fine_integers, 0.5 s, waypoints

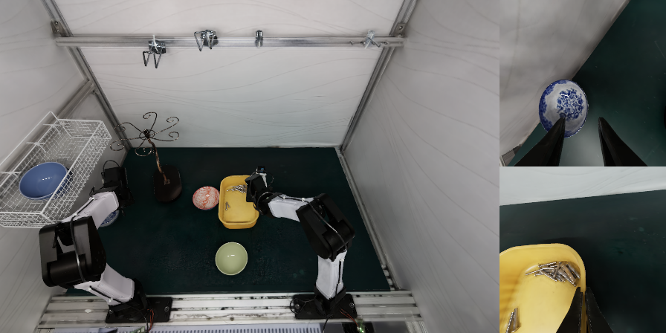R 437 -94 66, 77 7 -64, 0 -99 -12, 6. L 353 476 103, 35 56 -75, 61 -75 -26, 43. Camera -136 -46 883, 65 -2 -76, -2 -100 1
43739,-9440,6637,-27527,796,-12842,606,35316,47626,10285,-24660,-7533,-7300,4342

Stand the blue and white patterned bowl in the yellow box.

43758,-8440,16637,-27913,-5275,-11773,0,35352,47647,10287,-24665,-7527,-7421,4446
